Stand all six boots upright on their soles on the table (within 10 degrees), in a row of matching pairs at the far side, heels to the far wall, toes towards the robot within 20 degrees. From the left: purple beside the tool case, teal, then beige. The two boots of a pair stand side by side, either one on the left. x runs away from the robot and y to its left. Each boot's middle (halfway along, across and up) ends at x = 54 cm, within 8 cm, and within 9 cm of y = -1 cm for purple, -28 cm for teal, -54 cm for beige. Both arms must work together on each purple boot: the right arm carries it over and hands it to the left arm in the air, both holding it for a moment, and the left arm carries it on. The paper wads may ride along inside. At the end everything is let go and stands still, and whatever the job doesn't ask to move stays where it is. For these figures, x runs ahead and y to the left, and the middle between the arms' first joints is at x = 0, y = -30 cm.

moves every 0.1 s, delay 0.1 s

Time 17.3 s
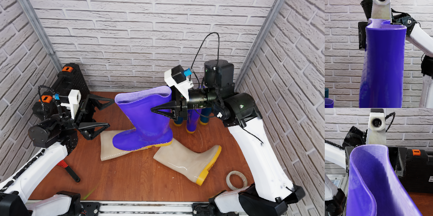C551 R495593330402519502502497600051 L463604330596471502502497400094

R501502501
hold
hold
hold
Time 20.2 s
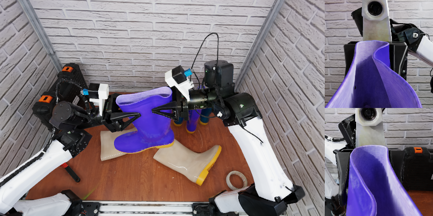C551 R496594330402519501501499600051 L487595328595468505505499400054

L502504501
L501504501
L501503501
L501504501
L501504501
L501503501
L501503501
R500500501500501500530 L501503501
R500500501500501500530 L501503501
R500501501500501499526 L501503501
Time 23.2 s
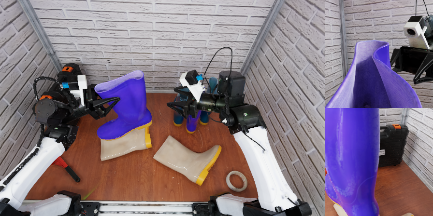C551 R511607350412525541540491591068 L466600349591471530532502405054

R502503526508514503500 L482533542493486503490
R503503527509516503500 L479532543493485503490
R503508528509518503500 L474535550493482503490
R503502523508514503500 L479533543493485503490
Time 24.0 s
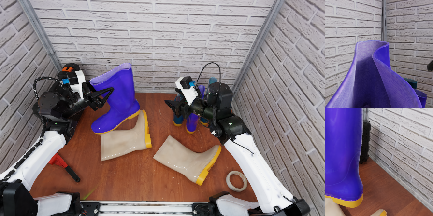C551 R512618362426521564563485576067 L454609368581475553555500416054

R506500520510515504500 L476528538495485502490
R508500519511517505500 L475526537496485503490
R507505519511518505500 L470527541497483503490
R507501516509515505500 L475524535497486503490
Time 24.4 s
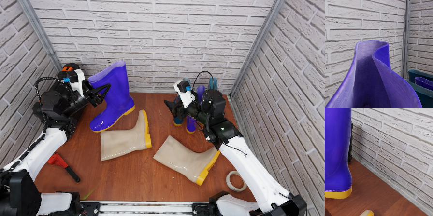C551 R513624366435518574572483567067 L447614378573477564566498425054

R509498515510515506500 L474522534498486503490
R510499514511517506500 L474518533499486503490
R510506513511518506500 L470518537500485504490
R509501510509515506500 L476515530500488503490
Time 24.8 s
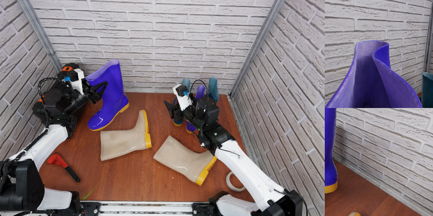C551 R514629370445513583580481556067 L440620387564480574576496435054

R513497509510516507500 L474516529500487504490
R514497508511517507500 L474516529501487504490
R515505506511518507500 L470517533501485504490
R513502505509515506500 L475515527502488504490
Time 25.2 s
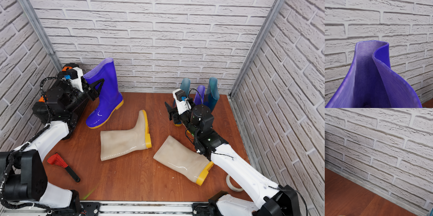C551 R516634371457508590588480544067 L433625396554483583584496445054

R515500503510516507500 L474517526501487504490
R517500501510517508500 L474517526502486504490
R518508499510518508500 L471517530503485504490
R516505500508515507500 L476513524503488504490
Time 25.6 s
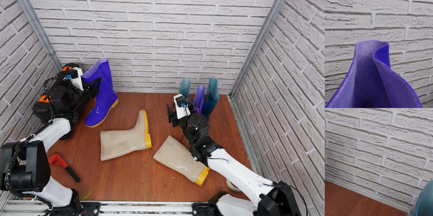C551 R519639371469502595593480531067 L426631405542486590590496457054

R519504498508516507500 L475516523503487504490
R522506495509517508500 L475517522503486504490
R524513492508519508500 L474518525503485504490
R529517490507521508500 L473523526502484504490
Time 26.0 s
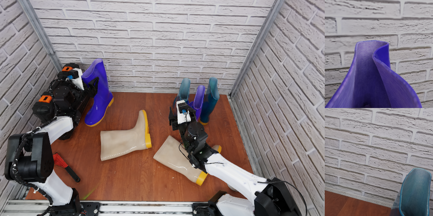C551 R523643369482497598597483517067 L418638412528488595596497471054

R533516488508522508500 L473527525502484504490
R532512488508520508500 L477523520503487504490
R533511489508520508500 L482522517503489504490
R531508490507518508500 L486518514504491504490
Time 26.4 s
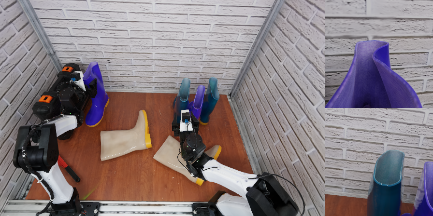C551 R531651366500493600599487499067 L411649420513491599599498487054

R530508490506516507500 L489514512505493504490
R523505492505512505500 L493508508505496504490
R518504497505510504500 L497506506505498504490
R515504502504507503500 L500504504505500504490
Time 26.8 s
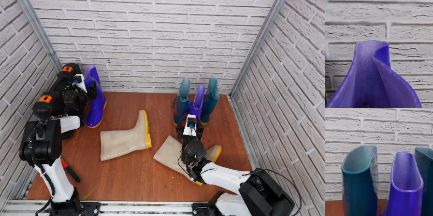C551 R538654363515490598598492484067 L406655423503492600600498496054

R514506504502506502500 L501504504505501504490
R513506504502505501500 L501505504504501504490
R513506504502505501500 L502506504503502503490
R512507505501504501500 L503505504503502503490
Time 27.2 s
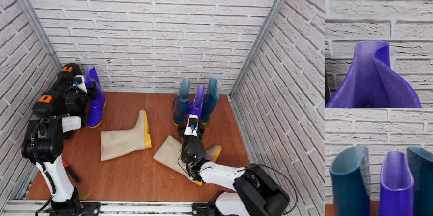C551 R540655364519488597598494480067 L405658424501491600600499499054

R512507504501504501500 L503505504503502503490
R511506504502504502500 L503505504503502503490
R507506503501502501500 L503503503503502503490
R505504501 L503503502503502503490
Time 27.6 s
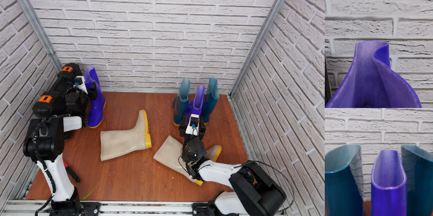C551 R543657366522488597597494477067 L405659425500491600600499500054

R504501500 L504503502502503503490
R504501499 L504503501502503504490
R504501499 L505503501502503504490
R504501499 L505503501502503503490
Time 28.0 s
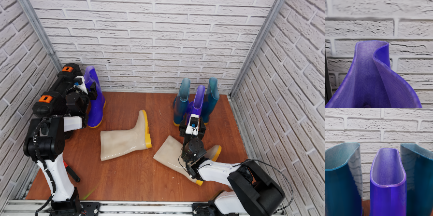C551 R543657366523489597597494477067 L405659425500490599600499500054

R503501499 L504503501501503503490
R502501500 L504502501501502502490
L503502501
L503502501
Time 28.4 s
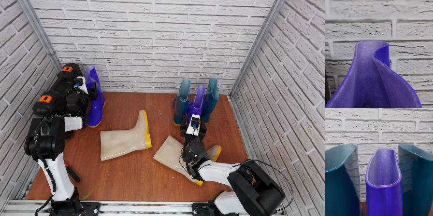C551 R544657366523487596597495476067 L405659425501488599600501499054

R499502500 L501502500
L501502500
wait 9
R506505513499502500500 L500507501
R512509526499504500500 L500513502499500498490
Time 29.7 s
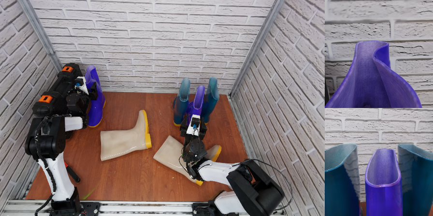C551 R544658366523488596597495476067 L406659425502487599600502498054

R514509537499504500500 L500513502
R512500540502502502500 L500512501
R507492537505499503500 L500512501497500498528
R505492535505498504500 L500512501496500498528
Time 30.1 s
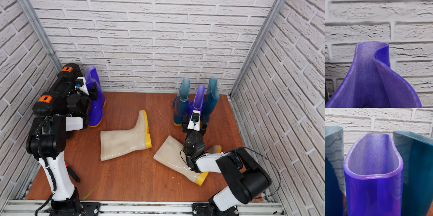C551 R550664376529492596595490471067 L406659425502485599600502498055

R503493531505498503500 L500513501496500498524
R503493528505498503500 L500526502491500498500
R501491518505498503500 L499534488488501498500
R500489510504498502500 L499534473488502498500
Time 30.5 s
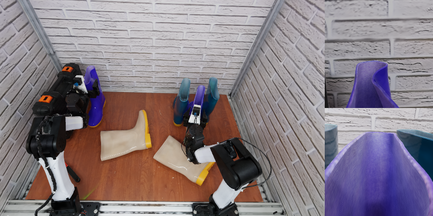C551 R551666386528492596595491471067 L406654425502478598600502498081

R499487505504499502460 L500526460491505498500
R500487504504500502460 L503502455497509498500
R501487504504500502460 L501485455502510497500
R501487504504500502460 L505479457503514497500
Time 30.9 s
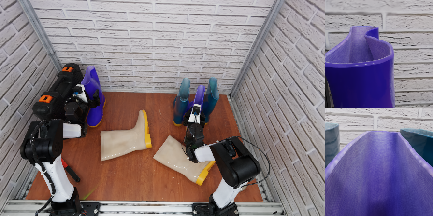C551 R551666386527492596596492473051 L407662414507486599600499493081

R501487503504500502460 L511482458503518496500
R501488503504500502490 L513490469500517496500
R501488502504500502490 L517490474499520496500
R501489501504500502490 L521489478499523496500
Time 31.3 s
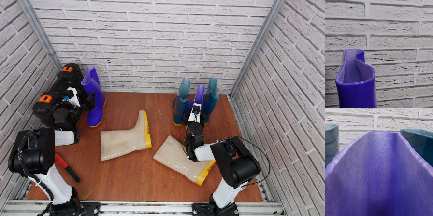C551 R551666387527493596596492473051 L409653402521478595598497478081

R496477498504501501490 L524486482498526496509
R492465495503502500490 L527483486498527496509
R486456489502504499490 L529480495498528497505
R482448482502506497490 L530475500499528498500
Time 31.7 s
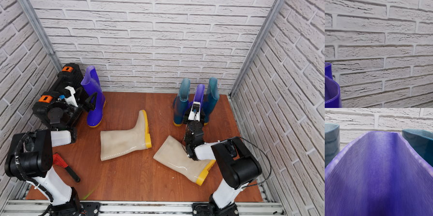C551 R551665388527495596596490472051 L416646398542474587589495455089

R480444475503507497490 L530476505499528498500
R482442473503508497490 L530485510495528498500
R486444469503509497490 L532492514492528498500
R486445467502508496490 L534491515491528499500
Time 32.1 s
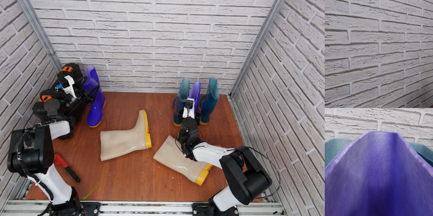C551 R543655383531498595594483469051 L424632399564467570574501433089

R488448465501508496490 L536489514491528500500
R489450463500508496490 L536488513491528500500
R491453462500507496490 L536489511490527501500
R492455461499507496490 L536489510489527501500
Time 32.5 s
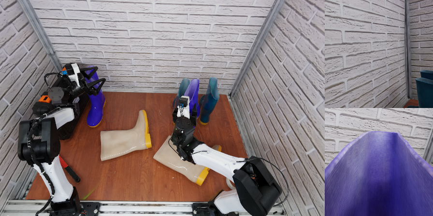C551 R537644374535498594591477465051 L436623402581466547552505415089

R495457460499506496490 L535490508488525502500
R497458460498506495490 L534490506487524502500
R499460459497505495490 L532493504486522502500
R500462460496504494490 L531494504485520503500
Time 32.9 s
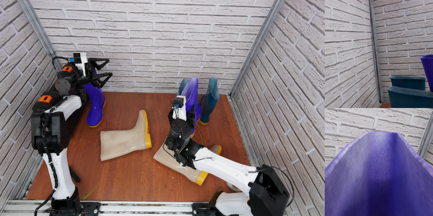C551 R532633364538498593589474463051 L448614402592469523527510404089

R501463459495503493490 L528497504484518503500
R502464460495502493490 L526497505483516503500
R504474469495502493490 L517502508482511502500
R503474471495500492490 L514505510482508502500
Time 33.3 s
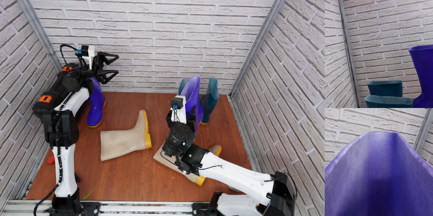C551 R530622353538498592589473463051 L458608398596473505508513401089

R501473470495498492490 L513505511482507502500
R499472470495496492490 L513504511484507501500
R498465470497493494490 L513505511484507501500
R497462472498491496490 L513506511483506501500
